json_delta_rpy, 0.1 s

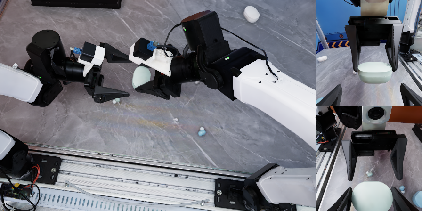R 215 5 170, 5 84 -54, 100 1 10, 59. L 224 49 149, 2 -100 -4, -99 -2 -10, 87. Camera -99 -70 701, 42 5 -91, 13 -99 0

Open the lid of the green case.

{"right": {"position": {"x": 1.1, "y": 0.4, "z": -2.0}, "rotation": {"roll": -0.4, "pitch": 0.6, "yaw": 0.0}, "grip": 0.57}, "left": {"position": {"x": 0.9, "y": -2.6, "z": -1.0}, "rotation": {"roll": 0.0, "pitch": 0.1, "yaw": 0.2}, "grip": 0.96}}
